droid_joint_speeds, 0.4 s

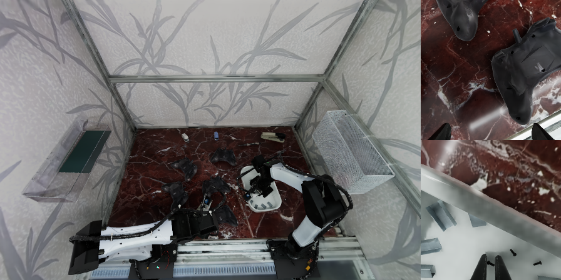R joints 20 101 58 -51 -6 -106, 252 -190 24, -9 9 -99, 81 58 -2, 7. L joints -76 65 40 -48 -21 -44, 110 99 95, 41 -19 -89, -48 -88 -3, 76. Camera -82 64 912, 62 -2 -79, -2 -100 0

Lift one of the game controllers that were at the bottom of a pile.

[-0.02, -0.07, -0.09, 0.08, -0.01, 0.50, 1.00, -0.17, 0.37, 0.11, 0.09, -0.03, -0.27, 0.18]
